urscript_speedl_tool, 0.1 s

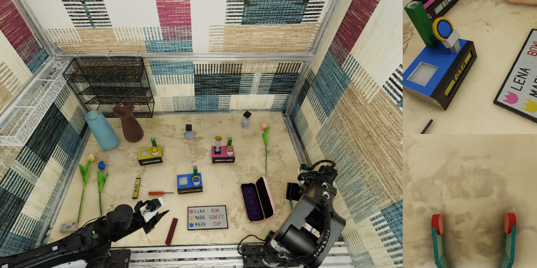R 392 837 342, 8 93 36, 98 0 -21, 70. L -151 772 266, 70 44 57, 54 20 -82, 36. Camera 887, -1 78 62, 100 1 0

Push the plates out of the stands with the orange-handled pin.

speedl(in_tool([0.000, 0.000, 0.000, 0.00, 0.00, 0.00]), a=5) # right
rq_move(58) # right
speedl(in_tool([-0.074, -0.128, 0.023, -0.35, -0.35, 0.09]), a=5) # left
rq_move(158) # left
